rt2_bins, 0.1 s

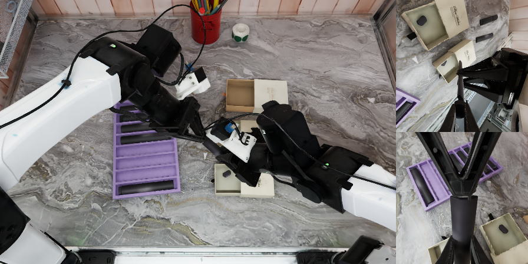R 229 -40 117, 30 67 -68, 91 -42 -1, 20. L 252 12 168, -24 -63 -74, -31 -67 67, 11. Camera 29 8 693, 40 1 -92, 0 -100 -1

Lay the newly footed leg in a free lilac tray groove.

0 128 128 128 128 128 128 255 128 128 127 128 128 128 255
